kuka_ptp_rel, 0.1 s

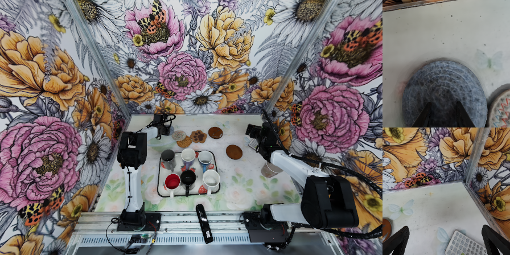R joints 1 82 46 14 16 3, 437 -346 204, 90 -28 -35, -27 -96 6, 93. L joints -5 131 90 -9 5 6, 568 237 21, 63 -14 -76, -22 -98 0, 30. Camera -65 58 794, 65 -1 -76, -1 -100 0

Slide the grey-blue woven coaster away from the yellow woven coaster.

L: PTP_REL {A1 0.95, A2 -2.01, A3 -3.27, A4 1.10, A5 0.52, A6 0.76}
L: GRIP(29.8)
